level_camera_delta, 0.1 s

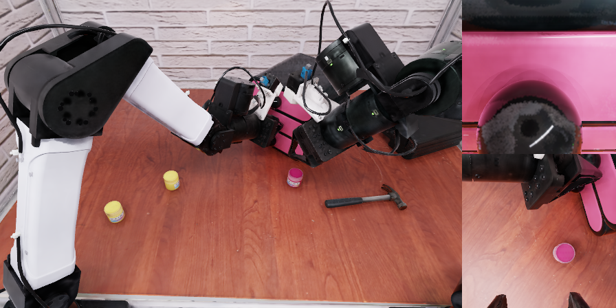R 132 337 379, -32 82 48, 83 0 56, 44. L 99 408 551, 63 41 66, 72 0 -70, 33. Camera 502, -1 68 73, 100 1 0

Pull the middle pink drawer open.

R500500500500500500501 L500500500500500500484
